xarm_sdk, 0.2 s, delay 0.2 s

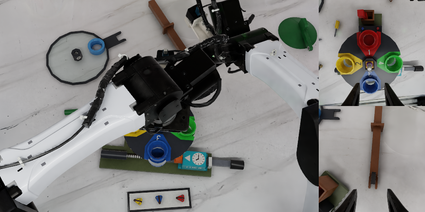R 473 -101 91, 44 31 -84, 55 -84 -2, 45. L 259 1 193, 25 -4 -97, -9 -100 2, 34. Camera -10 16 853, 41 -1 -91, -1 -100 1
right.set_servo_cartesian([472.8, -100.5, 90.7, -178.3, -32.9, 32.1])
right.set_gripper_position(413)
left.set_servo_cartesian([258.6, 0.7, 193.4, 178.9, -14.9, -5.1])
left.set_gripper_position(316)

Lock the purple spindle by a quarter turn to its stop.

right.set_servo_cartesian([503.9, -84.2, 85.6, -180.0, -32.9, 28.9])
right.set_gripper_position(408)
left.set_servo_cartesian([258.3, 4.4, 191.5, 180.0, -15.0, -5.2])
left.set_gripper_position(312)
